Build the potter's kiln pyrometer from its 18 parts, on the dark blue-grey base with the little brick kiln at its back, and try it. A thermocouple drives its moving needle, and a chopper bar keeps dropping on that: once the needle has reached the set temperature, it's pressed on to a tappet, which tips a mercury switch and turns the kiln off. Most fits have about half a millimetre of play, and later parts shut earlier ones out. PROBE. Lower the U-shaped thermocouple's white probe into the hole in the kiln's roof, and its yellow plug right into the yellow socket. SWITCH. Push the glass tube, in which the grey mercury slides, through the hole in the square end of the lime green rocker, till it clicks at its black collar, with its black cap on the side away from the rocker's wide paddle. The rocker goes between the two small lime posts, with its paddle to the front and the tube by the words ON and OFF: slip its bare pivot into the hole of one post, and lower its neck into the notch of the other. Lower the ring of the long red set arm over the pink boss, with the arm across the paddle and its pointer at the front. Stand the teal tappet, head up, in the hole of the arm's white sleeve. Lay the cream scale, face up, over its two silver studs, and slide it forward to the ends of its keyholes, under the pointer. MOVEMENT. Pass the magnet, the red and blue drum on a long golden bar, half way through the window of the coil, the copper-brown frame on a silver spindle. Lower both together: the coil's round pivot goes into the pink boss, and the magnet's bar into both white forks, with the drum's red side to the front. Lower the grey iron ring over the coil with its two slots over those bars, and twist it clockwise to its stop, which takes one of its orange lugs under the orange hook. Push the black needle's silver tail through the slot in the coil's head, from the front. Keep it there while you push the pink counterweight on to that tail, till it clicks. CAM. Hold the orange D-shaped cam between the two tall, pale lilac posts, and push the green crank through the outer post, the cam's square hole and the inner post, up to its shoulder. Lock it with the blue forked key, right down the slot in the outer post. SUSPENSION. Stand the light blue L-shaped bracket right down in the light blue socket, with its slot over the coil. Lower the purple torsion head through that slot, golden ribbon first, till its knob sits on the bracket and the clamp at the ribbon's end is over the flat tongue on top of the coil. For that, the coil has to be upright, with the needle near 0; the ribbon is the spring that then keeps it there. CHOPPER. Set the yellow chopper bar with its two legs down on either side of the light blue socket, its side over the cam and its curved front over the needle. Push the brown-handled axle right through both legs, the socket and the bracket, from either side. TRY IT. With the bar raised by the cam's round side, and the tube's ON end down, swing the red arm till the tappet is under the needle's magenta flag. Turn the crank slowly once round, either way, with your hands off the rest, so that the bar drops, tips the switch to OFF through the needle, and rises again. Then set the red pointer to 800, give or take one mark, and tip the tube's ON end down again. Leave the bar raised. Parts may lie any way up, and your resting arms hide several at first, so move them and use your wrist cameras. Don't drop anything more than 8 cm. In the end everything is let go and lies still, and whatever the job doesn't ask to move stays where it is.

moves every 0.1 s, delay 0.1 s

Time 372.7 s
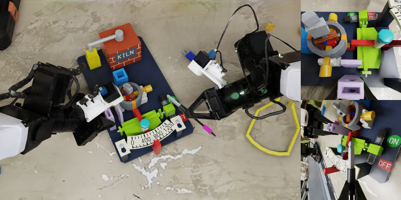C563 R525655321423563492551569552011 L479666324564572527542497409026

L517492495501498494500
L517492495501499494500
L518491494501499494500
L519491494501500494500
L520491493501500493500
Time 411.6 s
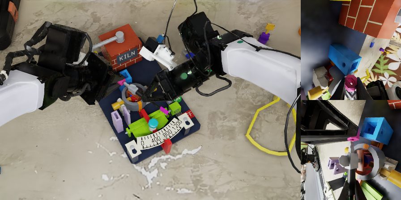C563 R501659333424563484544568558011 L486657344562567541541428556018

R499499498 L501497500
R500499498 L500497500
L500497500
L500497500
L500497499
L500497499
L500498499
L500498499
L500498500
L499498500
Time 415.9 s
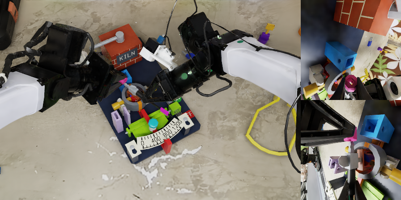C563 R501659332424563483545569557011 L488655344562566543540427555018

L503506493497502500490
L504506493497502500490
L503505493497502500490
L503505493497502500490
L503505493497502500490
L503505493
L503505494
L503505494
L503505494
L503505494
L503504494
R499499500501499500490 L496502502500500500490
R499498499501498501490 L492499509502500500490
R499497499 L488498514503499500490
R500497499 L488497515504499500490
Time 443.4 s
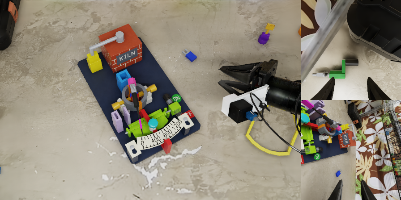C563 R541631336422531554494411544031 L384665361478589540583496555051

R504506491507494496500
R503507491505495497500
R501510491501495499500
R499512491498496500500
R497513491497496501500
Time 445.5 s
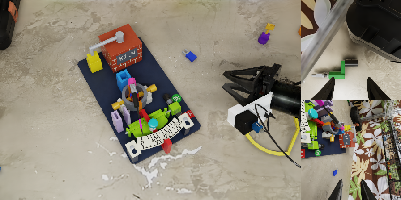C563 R542632334420530552488407535031 L384666362478589541583496555052

L492514506
L492510506
L492508507
L492508506
L493506503
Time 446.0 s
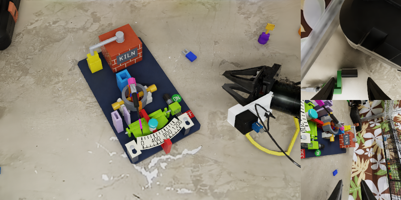C563 R542632334420530552488407535031 L383671365478589541584496554052

L493506501500500500500
L493506500
L493507500
L494509500
L496506500499499500500
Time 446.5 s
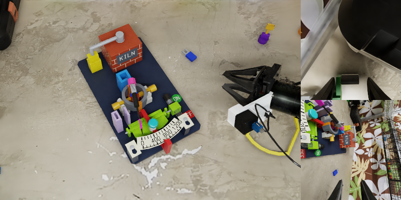C563 R542632334420530552488407535031 L382674366478589541584496554052

L496504499499498500500
L497501499
L497500497
L497501497
L497502496
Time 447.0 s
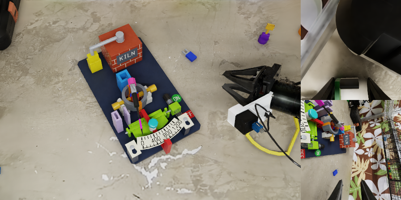C563 R542632334420530552488407535031 L381675367478589541584496554052

L497502496
L497502496
L498502496
L497501497
L498501497
L498501498
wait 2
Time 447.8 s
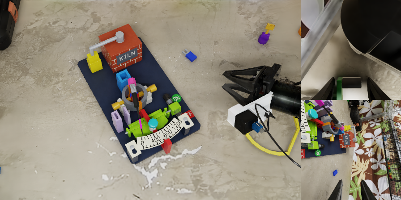C563 R542632334420530552488407535031 L381675366478589540584496555052

hold
hold
L500500500500500500460
L500500500500500500460
L500500500500500500466
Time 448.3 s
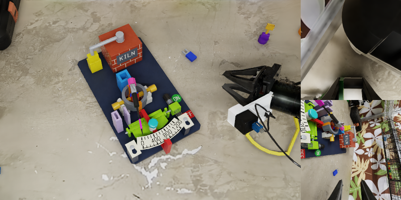C563 R542632334420530552488407535031 L381675366477589540583497555034

L500500500500500500467
L500500500500500500467
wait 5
R489499496504494501506 L506494487498501499490
R477498491508488503506 L512489474496501498490
R477498491509488503500 L512489473495501498490
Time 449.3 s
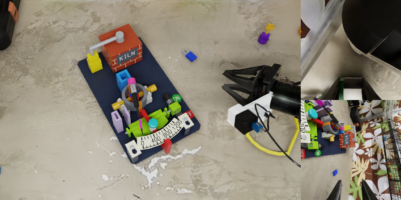C563 R542632334419529551488407535035 L381675365477589539583497555034

R473497486511485504500 L523487471493507497490
R472494483513483504500 L533484475493513496490
R473494484513484504500 L535483478495515496490
R472494479514482504500 L543484479494519494490
R471494476516481505500 L548486481494523493490
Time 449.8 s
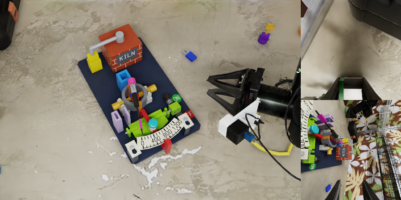C563 R533632331411522541488404525037 L386674356482593532586499551034

R476494478514483504500 L542489484495520494490
R476494475515483505500 L545490481494522493490
R476493473516483505500 L546489479494524492490
R480495477514486504500 L538489482495520493490
R479497475513485504500 L541487479495521492490
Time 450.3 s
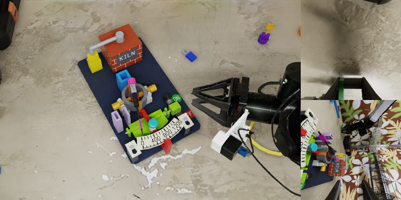C563 R524631322403511523491401509037 L400673350496597525595497530034

R477498474514485504500 L544487476495523491490
R480500476511487503500 L538487479496519493490
R479502482507491502500 L541486477496521492490
R479501489505495501500 L543487473495522491490
R482502492503497501500 L536488476496518491490
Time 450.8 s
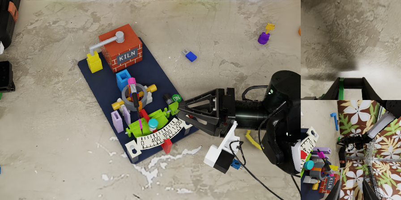C563 R517631315401506510494400499037 L410672346506598519599492512034

R489502497 L539487472494520490490
R496500501 L541487470494521489490
R498499501 L536487473495518490490
R498500500 L540485469495520489490
R498500499 L541483466495521488490
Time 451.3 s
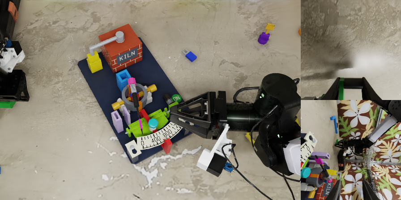C563 R513631313400505507495400497037 L421671338518598508598483491034

R498501499 L536485470496518490490
R499502499 L539483468496520489490
L540481467495522488490
L534483470496518489490
L537480468496520488490
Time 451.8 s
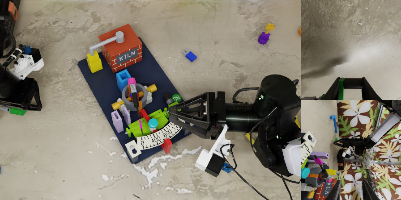C563 R512631313400505508495400496037 L431668331525597499593475474034

L539478466497521487490
L534480469497518488490
L537477468498520488490
L539475468498521487490
L532478472498517489490
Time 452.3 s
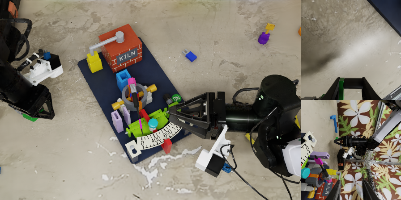C563 R512632313400505508495400496037 L442664324533594489582466454034

L536474471499519488490
L537471472501521487490
L542466471503525486490
L546463471504527485490
L546461473506527486490
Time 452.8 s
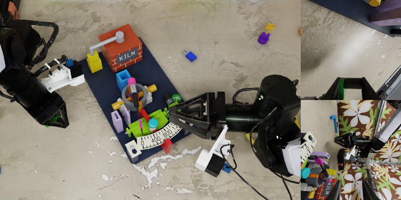C563 R512632313400505508495400496037 L453659318537591481565460435034

L544461474507526486490
L543460474508525487490
L542460475509525487490
L542459477510525487490
L541459478511524487490
